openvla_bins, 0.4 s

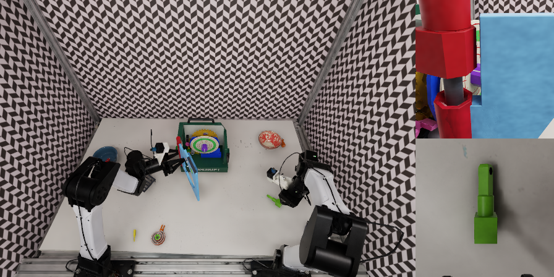R 307 233 824, -8 56 83, 69 -57 45, 42. L -114 74 890, 91 -32 26, 41 70 -59, 42. Camera 870, 0 -64 -77

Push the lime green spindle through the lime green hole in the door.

136 139 127 150 111 146 118 128 128 128 128 128 128 0
